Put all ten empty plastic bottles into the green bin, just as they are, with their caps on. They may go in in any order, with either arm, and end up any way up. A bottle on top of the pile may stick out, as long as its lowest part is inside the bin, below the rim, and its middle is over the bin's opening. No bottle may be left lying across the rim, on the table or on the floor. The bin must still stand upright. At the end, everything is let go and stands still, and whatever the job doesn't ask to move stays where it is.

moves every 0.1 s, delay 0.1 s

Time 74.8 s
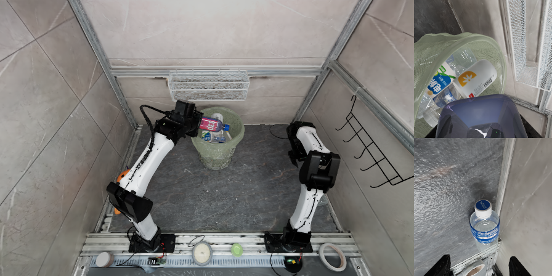C550 R628696367547583471587451502057 L488637392530560574530420553059

R504505489491498498500 L501484507508499499490
R503505489491498498500 L502485507507499499490
R502505489491498499500 L502486506507500499490
R502505488491498499500 L502486506507500499490
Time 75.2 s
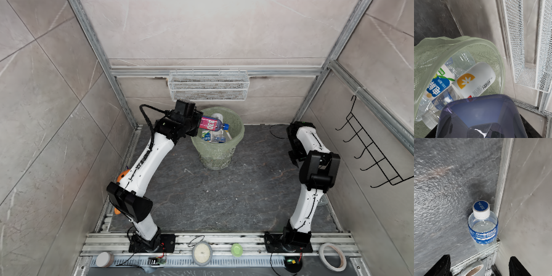C550 R629696367548583471587450502057 L487637392529559575530420552059

R502504489491498499500 L502487505506500499490
R501503491493499499500 L502490504505500499490
R501501494495499500500 L501493502503500499490
R500499496 L500495501
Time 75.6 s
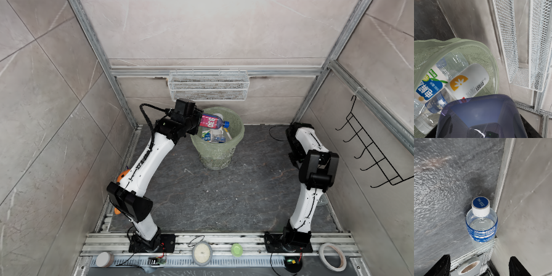C550 R629698365550580467586450507057 L488634394529556578529417548059

R500499498 L500498500
hold
hold
hold
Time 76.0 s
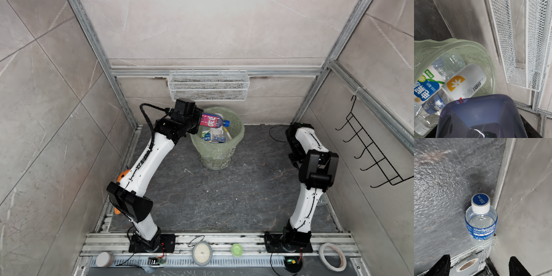C550 R629697364550580465586450509057 L488634394530555578529417547059

hold
R508513507503498499500 L501510501496501502490
R517525512505496498500 L503520502492502503490
R523538510505495498500 L504528506489502504490
R529544509506497498500 L505539509487502505490
R529544505505498499500 L504536508488502504490
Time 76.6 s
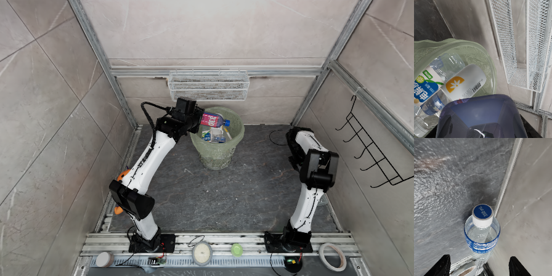C550 R633705364551579466586450512057 L489635396529557577530418549059

R528542505505499499500 L503528505491502503490
R522533505504499499500 L501515501494502501517
R517526505504499499500 L500507499497501500517
R510515505504500499500 L499507497497503502515
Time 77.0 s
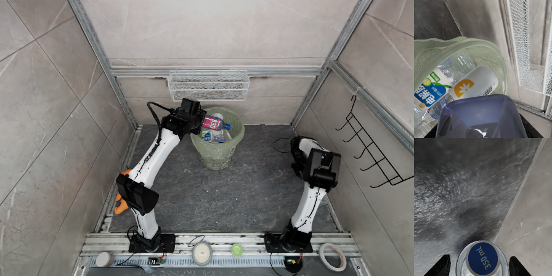C550 R640718361550580465586451512057 L491641398529561574533422553067

R506509504503500499500 L499510495496504504500
R503504504503501499460 L502506488498511511500
R502503502502501499460 L505501481499518516500
R501502500501501499469 L511485471506529526500
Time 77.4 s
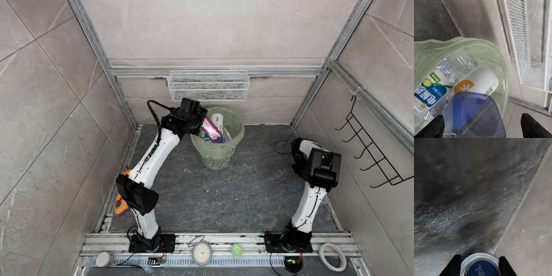C550 R641720361550580466586451511033 L491640397529562573539423550075

R500501499500501500478 L516473463512539533500
R496496498500502500478 L521463458517542536500
R492491496499503500478 L521459457520541535500
R484477497499503501490 L513469468516529525500
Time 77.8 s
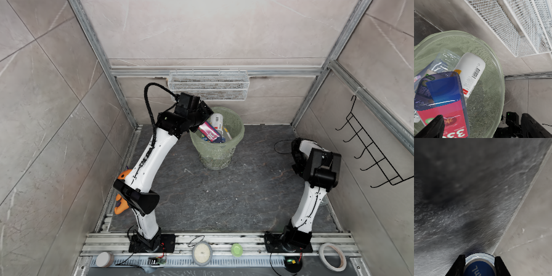C550 R641720360550579465586451512029 L496626389537557573570431518075

R477463498499504501490 L507482481511518516500
R471450505 L502502491503509510500
R468443508503502500490 L501508493499505506500
R474448511506501499490 L500509494497503504500
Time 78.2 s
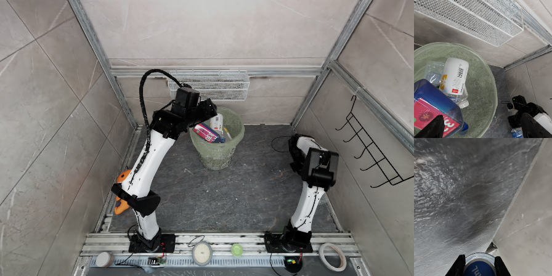C550 R636713361550578461586452514029 L498616384542551575581441495075

R481455513508501499490 L500509494496503503500
R489469508507502500490 L500508494496502502500
R494480504506502501490 L501508495496502502500
R496486500505502501490 L501508496497502501500
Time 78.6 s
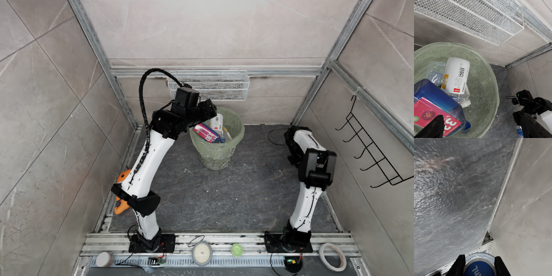C550 R631703365552578464585450514029 L498617384542552574582443494075

R496488501505502501490 L501506498
R496488502505502501490 L501505499
R496488502505502501490 L500504499
R497489503505502501490 L500502500
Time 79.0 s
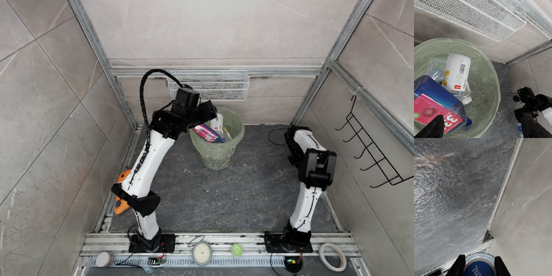C550 R630702364551578464586450514029 L499618383543554573582443494075

R498491503505501500490
R499495503503501500490 L499496499
L499496499
R499502501 L499497500
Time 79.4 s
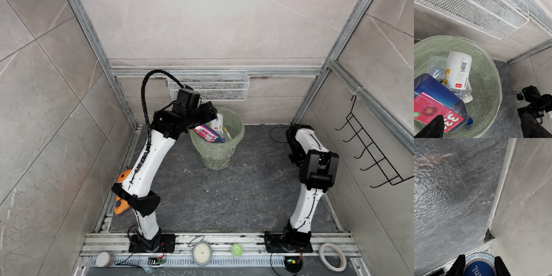C550 R630699365550580467586450510029 L499619383543555572582443495075

R499503501 L499497500
R500503500 L499497500
R500503500 L499497500
R501503500
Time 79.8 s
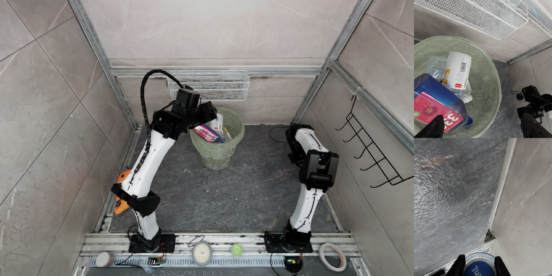C550 R630699365550580467586450509029 L499619383543554572582443494075

R501503500
R501503500
R501503500
R501503500
R503492506508502494490 L494503498501501504517
R506481512516504488490 L487506494501502508517
R502458516532509485490 L475515487501504514509
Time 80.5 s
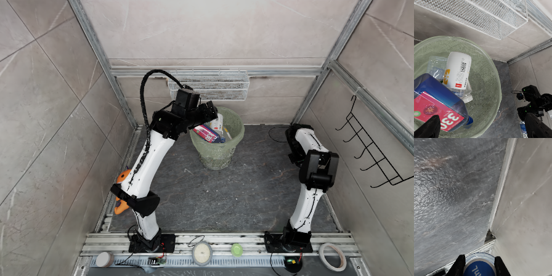C550 R630699366551580468585449507029 L498619382543555572583444493087

R497435517545513483490 L464522481501505517500
R489422517554519488490 L455529477500505519500
R484423518559523495490 L454529477501505519500
R481435516557526503490 L455529478502505518500
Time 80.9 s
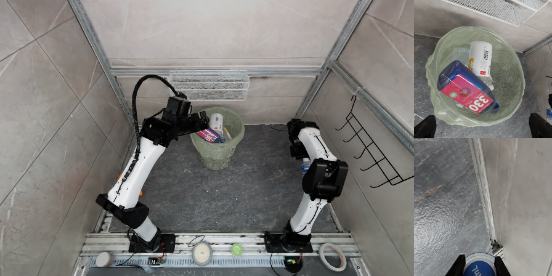C550 R627680370558581495578442475029 L486626375536562570590458491091

R479444516556527509490 L456531479503505518500
R475448517555527516490 L456532479503504518500
R473448518555526520490 L457531479503504517500
R470446518554525525490 L457530479504503517500
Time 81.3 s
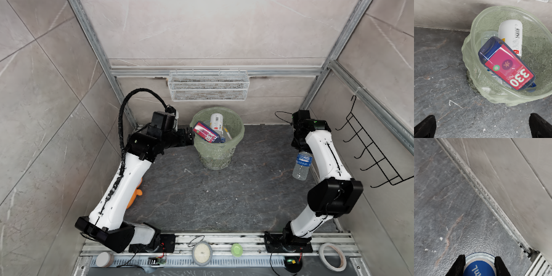C550 R621662372556580523569472433029 L471636366527567569596475488091

R467444519555524529490 L456531480504503517500
R462440520554522534490 L455532479504501516500
R459436521553520538490 L455532480504500516500
R452433522551515543490 L459531481503499514500
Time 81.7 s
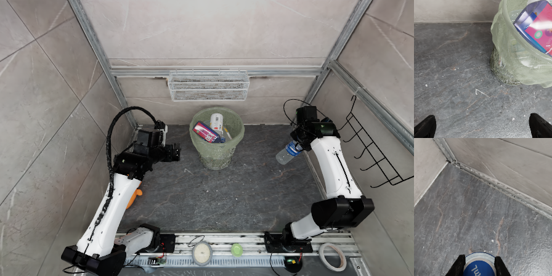C550 R611649374544576548551523417029 L455647357516568571599490487091

R446430523549511546490 L463528483502498513500
R434431526544504546490 L474522489501498509500
R425432529539497544490 L482517493499498506500
R418440531532489536490 L492511499498499503500
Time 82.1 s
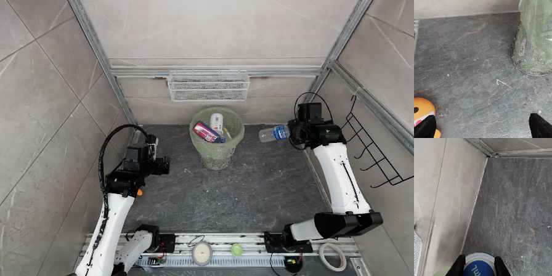C550 R595635379521565573524569431029 L444655350507568573600501490091

R416448530526484528490 L496508502498499501500
R415460533522482518490 L499506502
R414469536519481511490 L499506502
R414476537518485511490 L498506502
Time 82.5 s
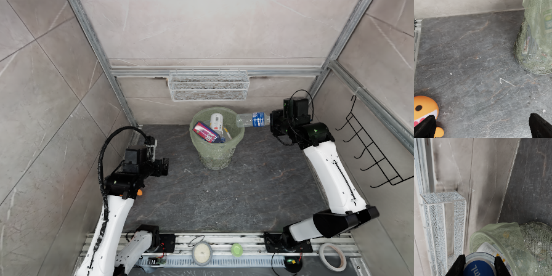C550 R568627386494553584514584448029 L443656349506568573600502490091

R415476537518488514490 L499506502
R424473534517494523490 L499506502
R433469532516499530490 L499505502
R458470524513502525490 L499504502
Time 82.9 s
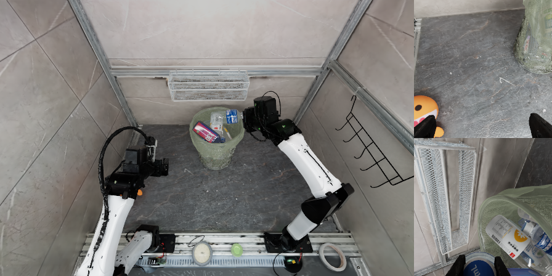C550 R540631396476547585512588454029 L443656349506568573600502490091

R476472517511503518490 L499502502
R492471510510503512490 L499501501
R498470508510502509490
R498472506510502507490
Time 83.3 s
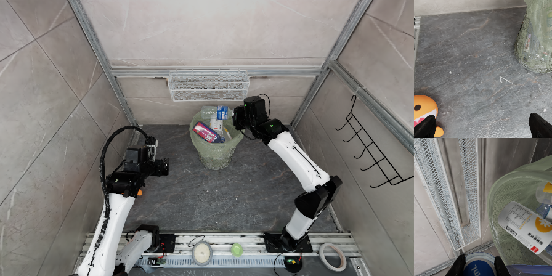C550 R532631400472542586500590456029 L443657350505569572600502490091

R499474506509501506490
R499474506509501505490
R499475505509501505490
R499478505508501504490
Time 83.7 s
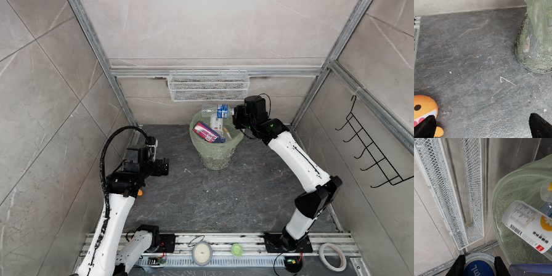C550 R532629400471540587497590457029 L443657350505569572600502491091

R499485504506501503490
R500489503504501502490
R500493502
R500497501
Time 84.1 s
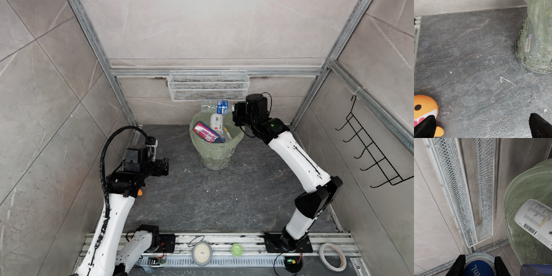C550 R532625402471534589494593463029 L443657350505569572600502491091

hold
R500503500
R500503499
R500503500
R500503500
R500503500
R500503500
R500503500
R500503500
R498516503495500496490
R496530507490500493490
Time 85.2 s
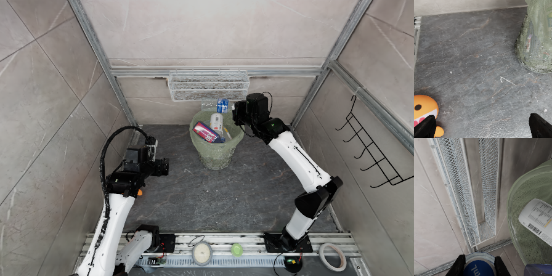C550 R532624402471533590493593464029 L443657350505569572600502491091

R490545516486500490490
R486553521484500488490
R485549521486499489490
R486541517489498490490
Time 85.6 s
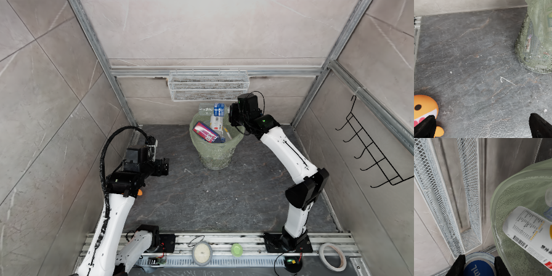C550 R528636409474545585500588453029 L443657350505569572600502491091

R491525509493498493490
R494510505497498496490
R497500500500498498517
R498496499501499499517
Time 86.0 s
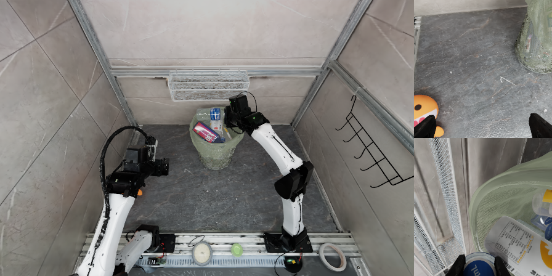C550 R525645413476553581504584446029 L443657350505569572600502491091

R498498496500497497514
R498499494500495495500
R497496486500489489500
R497493478500483483500
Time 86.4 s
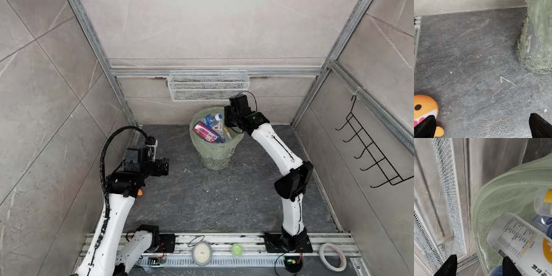C550 R525645413476553581506584447044 L443657350505569572600502491091

R497480461503472474500
R498467447507463468500
R500452436512457465500
R502440431517454465500
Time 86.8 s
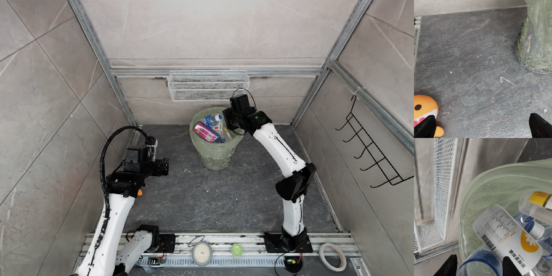C550 R524642406471559575538579452044 L443657350505569572600502491091

R508441434521455465500
R514450438522457464500
R537469449520468464500
R557481460519478466500
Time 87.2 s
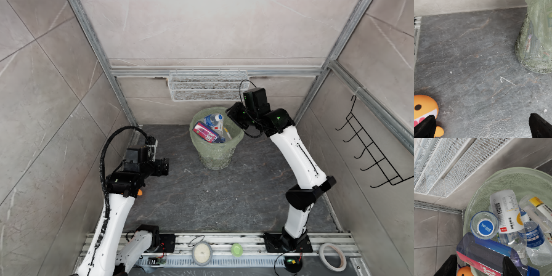C550 R526623389459555573573568491044 L443657350505569572600502491091

R573503466514488469500
R579515470510495471500
R565524472506497476500
R554527475503498481500
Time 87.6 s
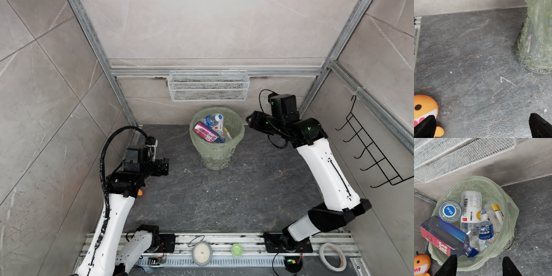C550 R549623378469558575590543504044 L443657350505569572600502491091

R536524481501499487500
R523519485499499493500
R509508491500498497500
R503503494
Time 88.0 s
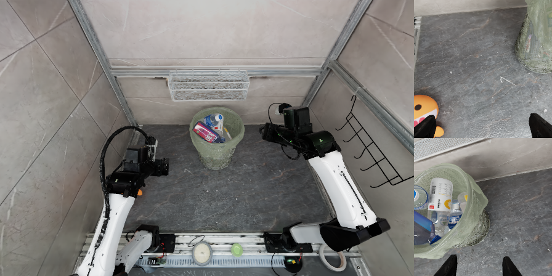C550 R561631372477563574595532502044 L443657350505569572600502491091

R501499496
R501499496
R501499496
R500499495
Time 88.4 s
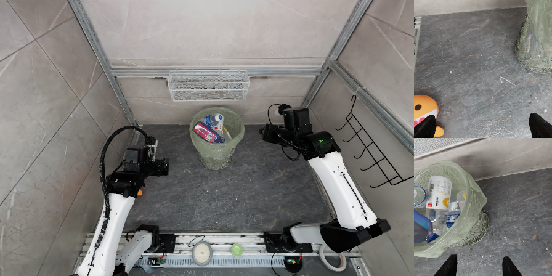C550 R561632372477563574595531503044 L443657350505569572600502491091

R500498496
R500498497
hold
hold
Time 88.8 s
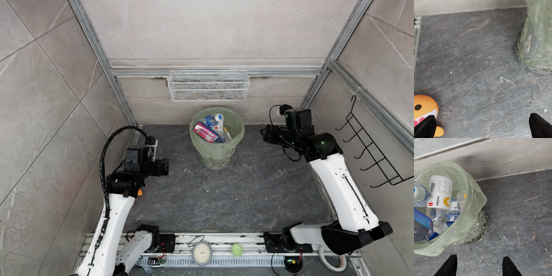C550 R562631371477562575595531504044 L443657350505569572600502491091

hold
hold
hold
R500501500500501500540
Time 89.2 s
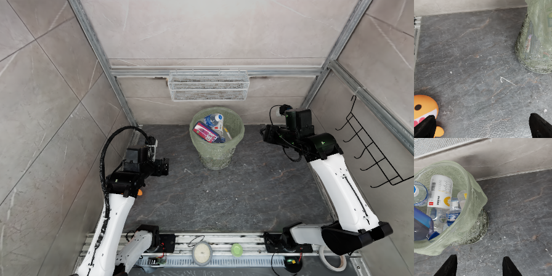C550 R562632371476562575595531504044 L443657350505569572600502491091

R500501500500501500540
R500500500500501500528
R500499500500500500509
R500498500500500500505
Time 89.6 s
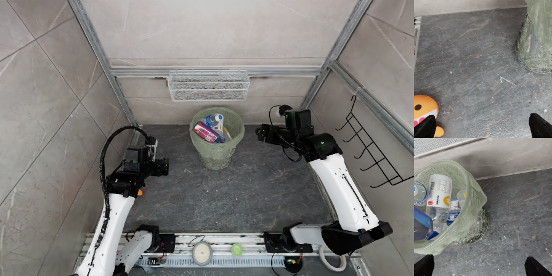C550 R562632371476562574595531504089 L443657350505569572600502491091

hold
hold
hold
hold
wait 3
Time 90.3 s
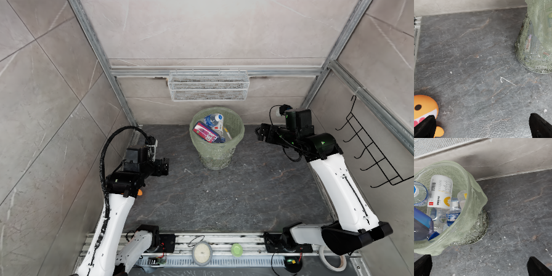C550 R562631371476562575595531504092 L443657350505569572600502491091

R500502500
R500503500
R500502500
R500502500
R500502501
hold
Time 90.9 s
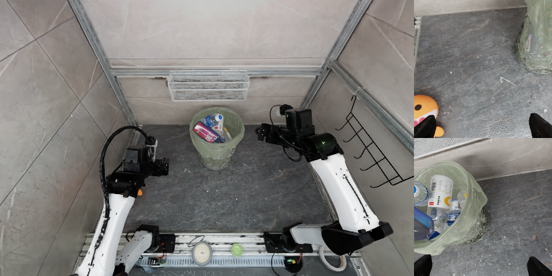C550 R562631371476562575595531504092 L443657350505569572600502491091

hold
hold
hold
hold
hold
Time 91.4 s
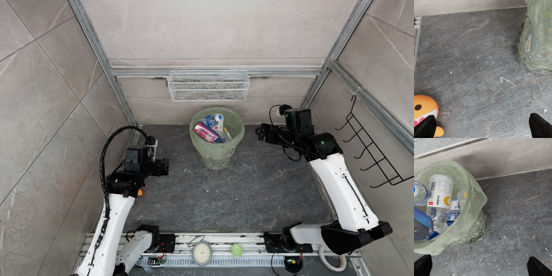C550 R562632371476563574595531504092 L443657350505569572600502491091

hold
hold
hold
hold
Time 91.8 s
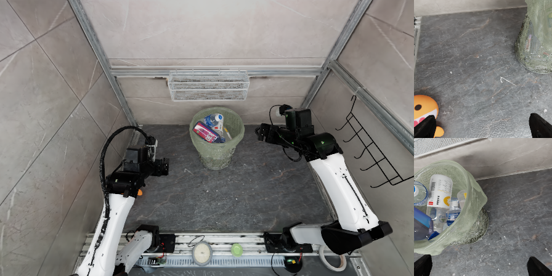C550 R562632371476563574595531504092 L443657350505569572600502491091

hold
hold
hold
hold
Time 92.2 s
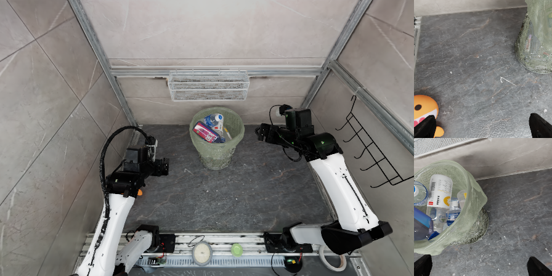C550 R562632371476563574595531504092 L443657350505569572600502491091

done
